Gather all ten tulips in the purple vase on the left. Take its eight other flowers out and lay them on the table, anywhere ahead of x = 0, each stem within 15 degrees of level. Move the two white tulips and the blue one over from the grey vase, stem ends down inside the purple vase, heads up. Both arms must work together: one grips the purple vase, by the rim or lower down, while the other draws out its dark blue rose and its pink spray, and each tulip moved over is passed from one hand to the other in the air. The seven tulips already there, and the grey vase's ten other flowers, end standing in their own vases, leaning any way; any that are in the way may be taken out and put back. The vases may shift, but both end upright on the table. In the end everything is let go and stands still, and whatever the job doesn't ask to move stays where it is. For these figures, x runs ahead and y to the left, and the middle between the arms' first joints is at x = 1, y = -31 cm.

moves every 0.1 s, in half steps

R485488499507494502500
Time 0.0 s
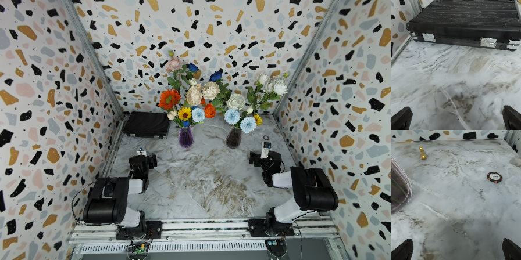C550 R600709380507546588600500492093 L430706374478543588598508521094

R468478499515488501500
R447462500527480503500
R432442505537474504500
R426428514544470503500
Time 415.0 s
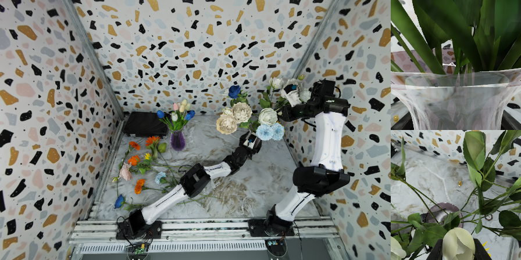C550 R602633388470570565592504538030 L592684395561478576578500438075

R531428455501536510500
R532430446504540511500
R532430440504542511500
R528434435505546513500
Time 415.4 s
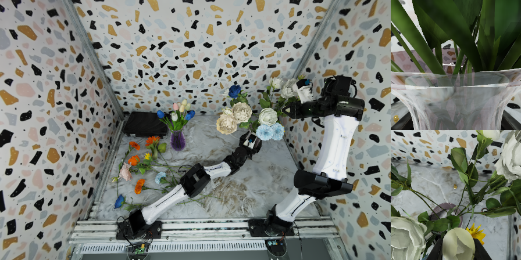C550 R604622381478567571597508522030 L592684395561478576578500438075

R524436432507548512500
R523446428507552514500
R522448426507554514500
R528454430509550518500
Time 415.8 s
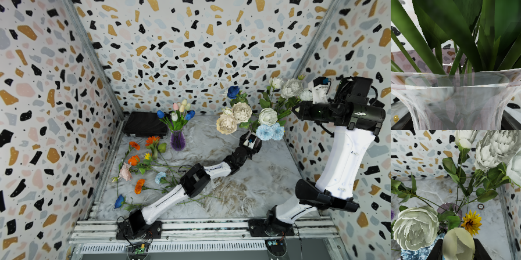C550 R605611369491561579599513501030 L592684395561478576578500438075

R535458437509546520500
R542462440513536523500
R549460440517530524500
R544454440523520523500
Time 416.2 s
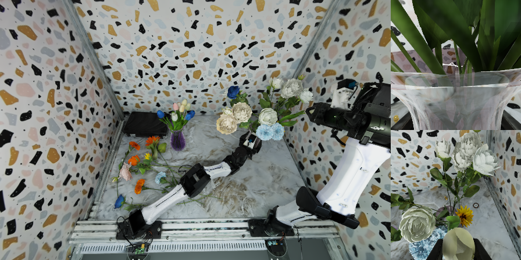C550 R612604359502554584596523482030 L592684395561478576578500438075

R534452441526512525500
R527454446528506526500
R524456449531504527500
R518456449534502528500
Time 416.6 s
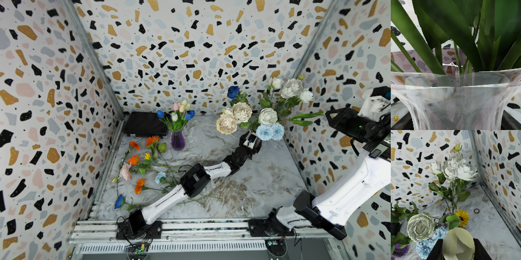C550 R619597347507542590589538475030 L592684395561478576578500438075

R513454453535500526500
R502460470528494518500
R501466478525492517500
R502472482522494515500
